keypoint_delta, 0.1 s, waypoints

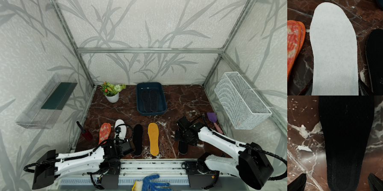R 274 828 279, 1 99 11, 96 2 -27, 93. L -156 805 273, -7 73 68, 99 1 10, 57. Camera 878, 0 77 64, 100 0 0

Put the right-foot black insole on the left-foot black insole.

R510506504508499522516493518 L491512500491505493513503499
